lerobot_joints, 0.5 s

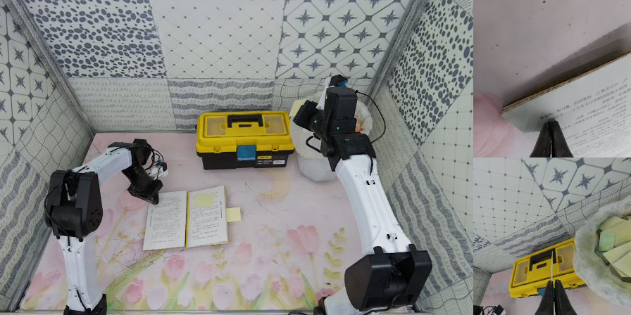R joints 3 88 93 -27 -7 28, 476 -252 374, 91 18 -37, -3 -87 -49, 0. L joints -8 124 95 -65 12 14, 389 223 26, -12 -20 -97, -34 -91 23, 0. Camera -111 -64 884, 63 0 -78, 0 -100 0
{"right_j1.pos": 3.0, "right_j2.pos": 87.6, "right_j3.pos": 93.4, "right_j4.pos": -27.2, "right_j5.pos": -6.7, "right_j6.pos": 28.4, "right_grip.pos": 0, "left_j1.pos": -7.6, "left_j2.pos": 124.1, "left_j3.pos": 94.9, "left_j4.pos": -64.7, "left_j5.pos": 11.7, "left_j6.pos": 14.4, "left_grip.pos": 0}

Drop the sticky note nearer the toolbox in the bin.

{"right_j1.pos": -5.0, "right_j2.pos": 98.0, "right_j3.pos": 109.1, "right_j4.pos": -34.2, "right_j5.pos": -11.4, "right_j6.pos": 13.2, "right_grip.pos": 0, "left_j1.pos": -8.3, "left_j2.pos": 125.9, "left_j3.pos": 94.8, "left_j4.pos": -64.1, "left_j5.pos": 11.6, "left_j6.pos": 14.1, "left_grip.pos": 0}
